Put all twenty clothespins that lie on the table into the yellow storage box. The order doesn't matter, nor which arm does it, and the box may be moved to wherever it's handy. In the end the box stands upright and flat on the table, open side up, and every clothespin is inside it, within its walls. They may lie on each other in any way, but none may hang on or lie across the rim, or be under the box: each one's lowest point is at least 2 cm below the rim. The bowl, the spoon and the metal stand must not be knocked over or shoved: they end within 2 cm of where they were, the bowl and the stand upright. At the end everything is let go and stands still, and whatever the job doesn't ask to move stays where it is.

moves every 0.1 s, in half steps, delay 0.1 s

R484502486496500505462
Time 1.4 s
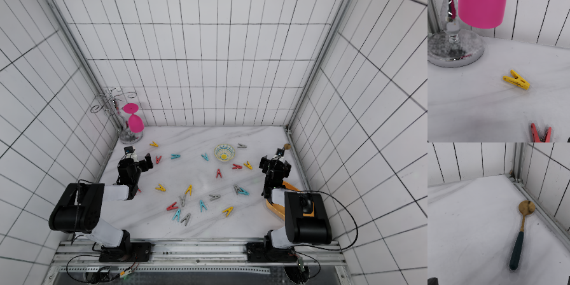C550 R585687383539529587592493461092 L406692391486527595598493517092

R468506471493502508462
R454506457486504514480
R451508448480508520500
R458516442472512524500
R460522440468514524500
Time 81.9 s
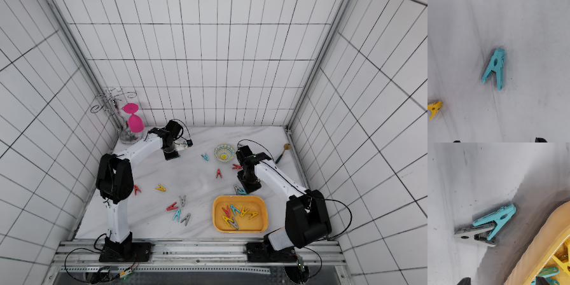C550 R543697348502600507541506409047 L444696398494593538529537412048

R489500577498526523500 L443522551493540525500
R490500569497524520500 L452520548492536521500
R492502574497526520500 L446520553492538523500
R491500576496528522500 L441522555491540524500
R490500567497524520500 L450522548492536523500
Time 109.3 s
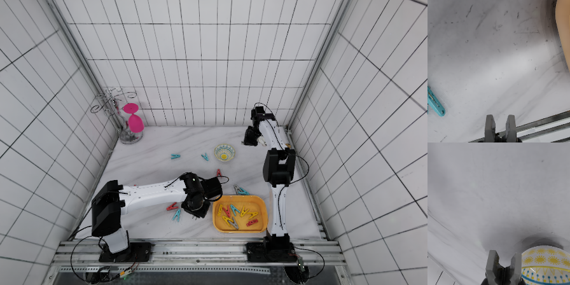C550 R548696412476595522480518404017 L484698318501600505591501457016

R497510501 L504496501
R497510501 L503498499
R498510499
R500510500
R500510500
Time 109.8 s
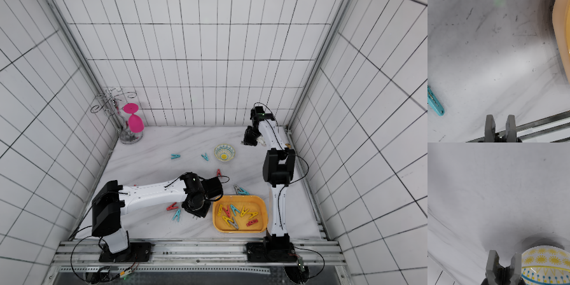C550 R548696412477595523480518404017 L485697318501600506591502459016

R500510500
R500510500
R500508500
R500506500
hold
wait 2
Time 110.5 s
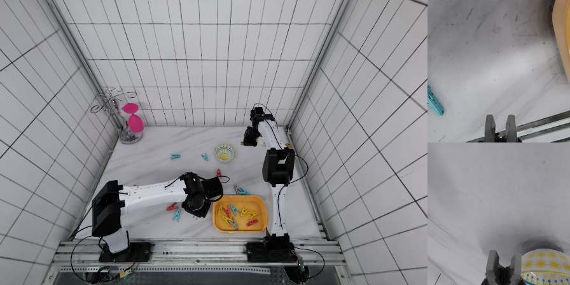C550 R548698412477595522480517403017 L485697318501600506591502458016

R501490481501500498490 L517488500502498501490
R501484464 L534476500503494499490
R500480442501498496490 L554474499505486498490
R500456438508496495490 L559482496506478500490
R502442443515496493490 L557494496508472503490
R501446445517496494490 L559500496508468503490
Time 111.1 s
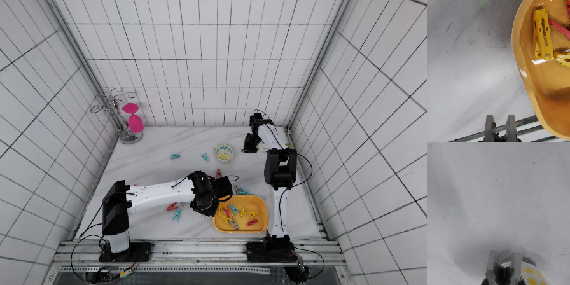C550 R548701401478597515482511402017 L495693318503600509593501463016

R503460446515496493490 L556504499508466503490
R503470441513496494490 L558502500508466501490
R502472443511496493490 L551516502508466501490
R503472441511498493490 L545530500508466501490
R502470443513498494490 L525550501508466501490
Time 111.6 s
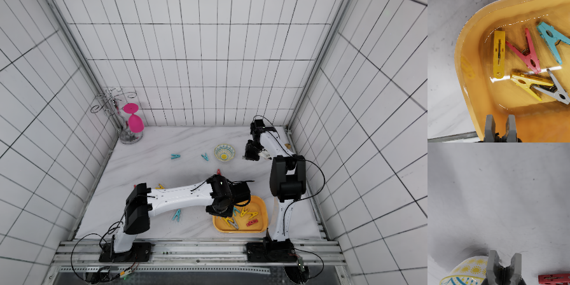C550 R548699388482597516485514402017 L510694318502599515598501479016

R503472439511498493490 L516562504508466501490
R505474440511496493490 L506570507510468497490
R505476440511496493490 L502578507510468495490
R505480436509496493490 L502578507510472495490
R503480435509498493490 L506568507508478495490
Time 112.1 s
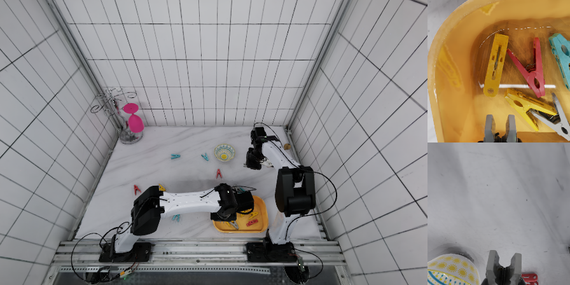C550 R548698374485597518488516402017 L511706317498598519600503498016

R503480435509498493490 L511546506507486494516
R505482436509498493490 L506530507504490495516
R505484434507498494490 L502516505503494497514
R505486434507498494490 L499512504
R506488432505498493490 L493486502
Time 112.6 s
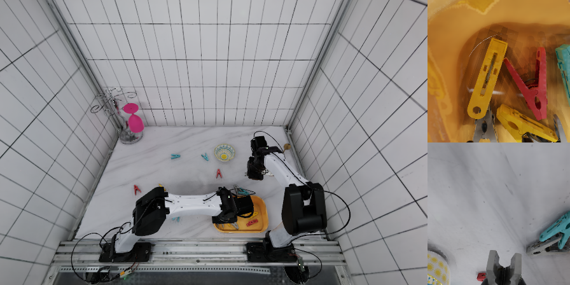C550 R548697361488597519492518402017 L513711318500598521600499505031

R507490430505500493490 L491462501
R508490433503500492490 L490432503500492500500
R507492436502502494490 L491406507501486498500
R508494443500502494490 L488400508500484496500
R508498437500502494490 L468422522500478496516
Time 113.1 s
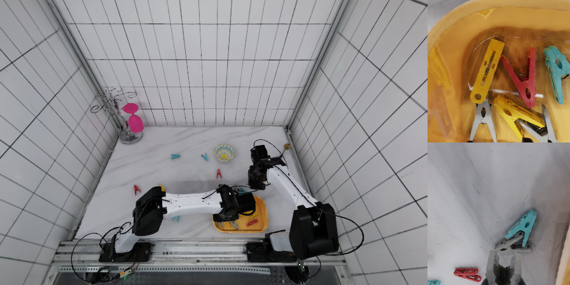C550 R548696349491597521496521402017 L514704318499598521600499509031

R509498429498502493490 L450444537498474495516
R508500420498502493490 L440462552498470495508
R509498418498504493490 L437474560496468492500
R510512422498504493490 L443482556495468490500
R513522426496504492490 L451484552496470488500
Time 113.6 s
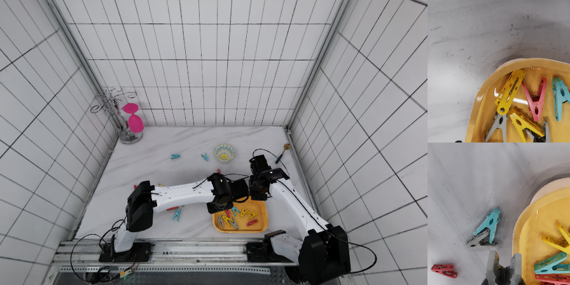C550 R548696336494597522501522402017 L505698328496598521596498527046

R513544443497504490490 L459482553497472484500
R512556462499504491490 L463482553497472484500
R511564483501506492490 L461482554495472483500
R509562499505506493490 L462484552495470483500
R505554510508504496490 L460486551495470483500
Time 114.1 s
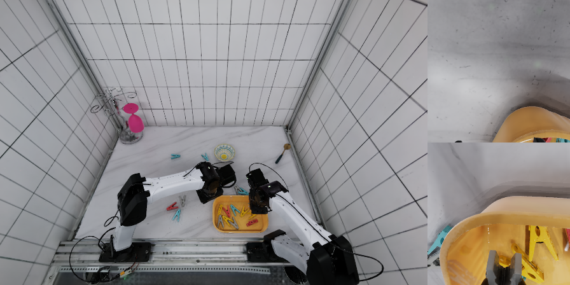C550 R550707327500599517503517402017 L496698340497598519589494545046

R502550511510504497490 L460484551497472484500
R501530513509504499517 L462484552497472484500
R500512513508504501517 L462484552497472484500
R500500511508504501514 L462484552497472484500
R502498505506504500500 L460486549497472484500
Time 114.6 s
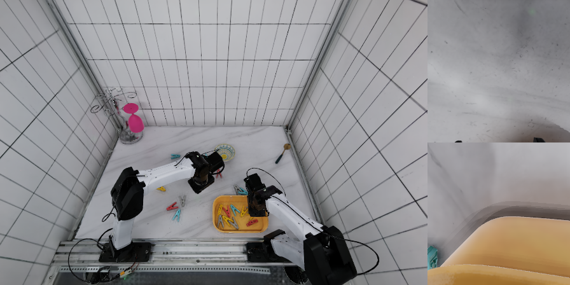C550 R549714328501598519504518402032 L488699351498598517580491560046

R504474501 L460484549497472484500
R504450500503500499500 L460484549497472484500
R498422506501488496500 L464484546497474484500
R491406514500478494500 L467484543499474485500
R493420508497474490500 L476484536499480487500
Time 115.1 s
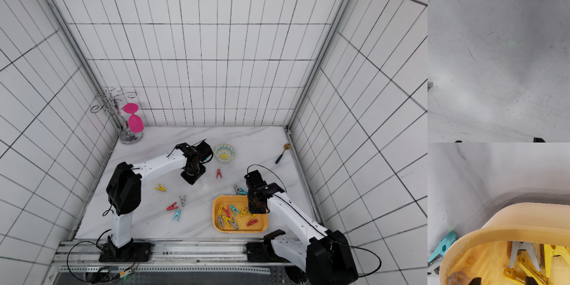C550 R548706330500598522505522403033 L479699362499599516567489574046

R486450510492464486515 L475486540499478487500
R479476516489456483515 L472486547499476487500
R469488531489448483508 L467488556497472486500
R465488543493446485500 L463494559497472486500
R461488547497444486500 L462502556493472489500
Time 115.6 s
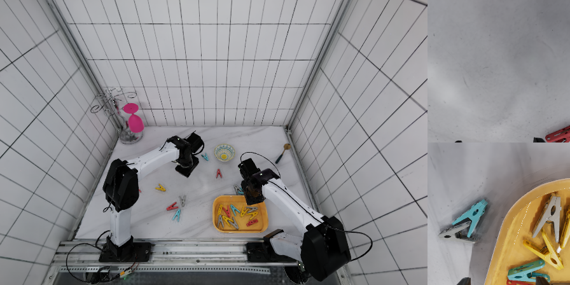C550 R544698337502598517530516406047 L472697372501599516554486583046

R458488550498444489500 L462504552493472489500
R457488552500442489500 L463502553493472489500
R458488555500442489500 L462500550493472489500
R456490554499442491500 L462500552492472488500
R456492554499442491500 L460500549491472490500
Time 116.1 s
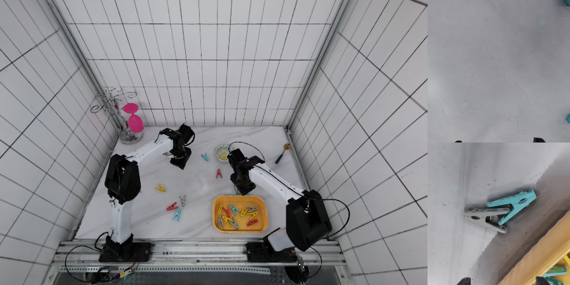C550 R535698349504599515563509423047 L463698385503599515535485593046

R455494552499442491500 L459502549491470490500
R456496550497440490500 L457502546491470490500
R456496550496440492500 L458502544491470490500
R457496548495440492500 L458502544491470490500
R457496546495440492500 L458504544489472490500
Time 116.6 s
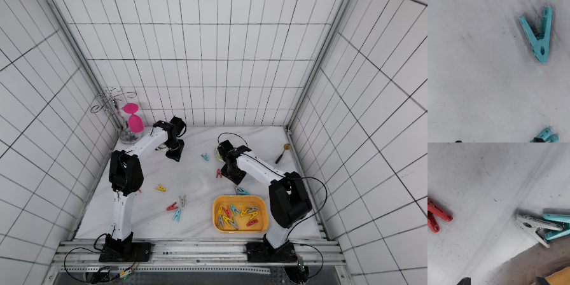C550 R527698361505599515584504446047 L455698396504599514518485597046

R454496543492440493500 L459504542489472490500
R455498541492440493500 L463506537489474490500
R456498539492440493500 L466506528488476491500
R460500532491446495500 L474510518488480491500
R464500527491450497500 L479514511489482494500
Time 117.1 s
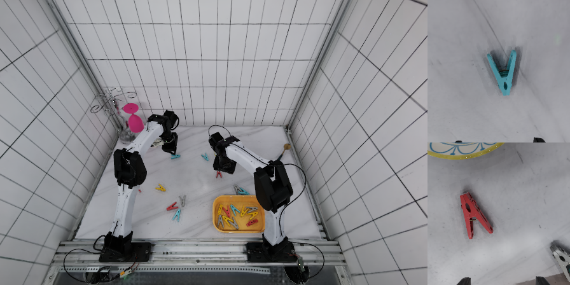C550 R518699374506599514598498478047 L447699408505599513500487599046

R472504519491458497500 L486520503489486494500
R477510515491462497500 L492524499491490495500
R483514505492470499500 L496522499492492493500
R487516500493476502500 L498522499494494493500
R491516497495484502500 L498526499491494495500
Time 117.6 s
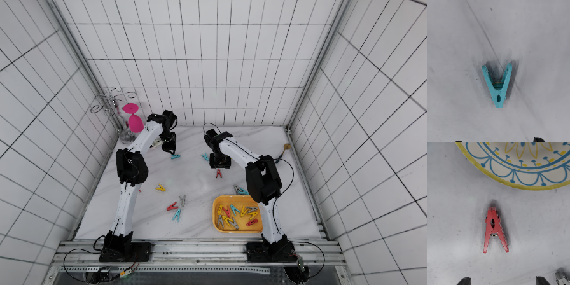C550 R514701380506599513600494501047 L445701409505599511494489599046

R490516498495488502500 L498528499491496497500
R490520498497492503500 L498528499489496496500
R492524499497494503500 L499522497489498496500
R492522497496496505500 L498512493491498497500
R492524497496496505500 L497508490493498495500
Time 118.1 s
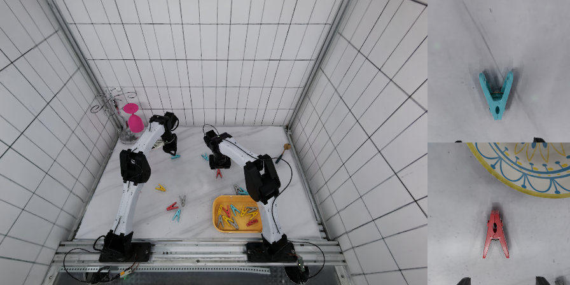C550 R513703380506599512600493507047 L445706410504600508493492599046

R493520495496498505500 L496504488493498495500
R495516496497498503500 L497504490493498495500
R495510496 L498496495496498494500
R495508496 L498496495496498494500
R496508494495498502500 L497498497
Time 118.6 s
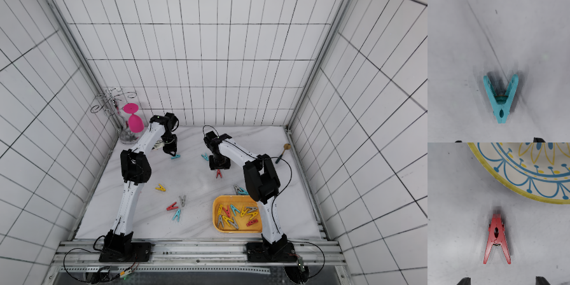C550 R513705381506599513600493507047 L445706410505600506492495600046

R496508494495498502500
R496508494
R498504495 L503504499
L501508498
L501506498
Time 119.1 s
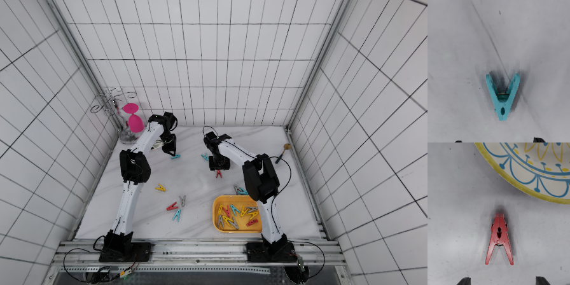C550 R512706380505599511600495508047 L445706409507600504491496600046

hold
hold
hold
hold
hold
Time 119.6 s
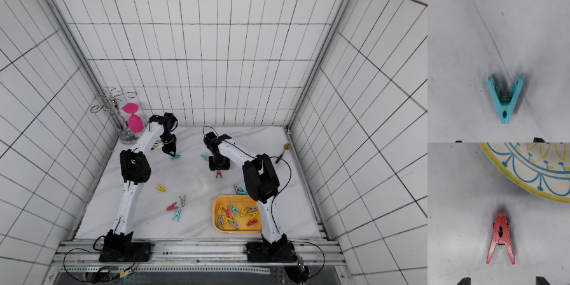C550 R512706380504599511600495508047 L445707409506600504491497600046

L501496503
L500494504
L501494503
L501494503
R499512502 L503508503
R499526504 L503522503
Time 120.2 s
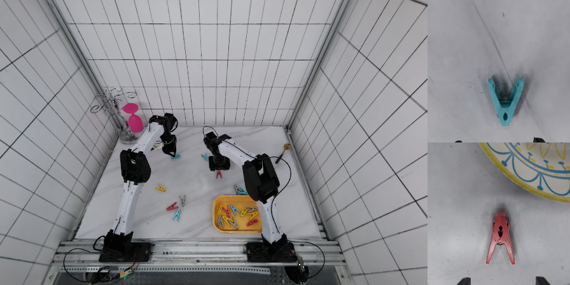C550 R512706380504599511600495508047 L445707409506600504491497600046

R498534506500502500500 L503530503
R497538509 L504524508
R495536513 L506510513509500499500
R495530513 L506508513509500499500
R493526512 L505504510506500500500
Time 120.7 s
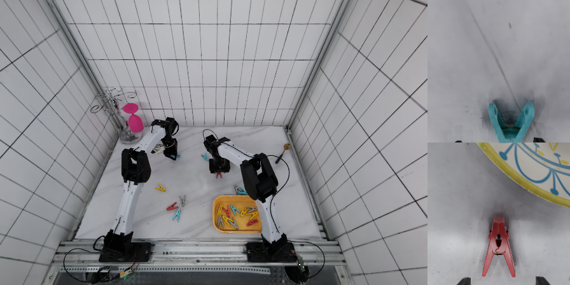C550 R512712379505599509599494509047 L445716408506600501491500600046

R493522512 L503492514509498499500
R494522511 L503492514509498499500
R496522511 L503498510506500500500
R497524509 L502498507
R497524509 L502498507
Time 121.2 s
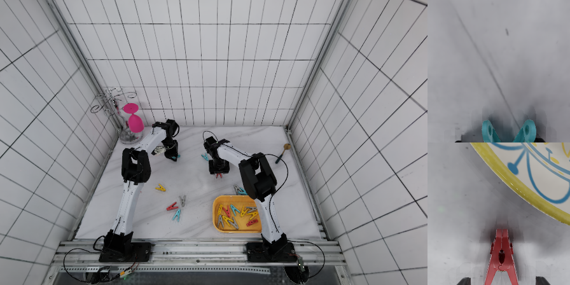C550 R512715380505599510599494509047 L445719409506600503491498600046

R497518509
R497512508 L501496503
R497506508 L501496503
R497506508 L501496503
R498506506 L501496503
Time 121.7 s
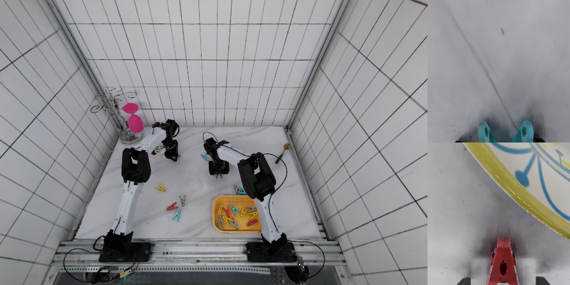C550 R512717380505599510599494509047 L445719410506600503491497600046

R498506506 L501496503
R498504506 L501496503
R499504504 L501496503
L501496503
L501496503
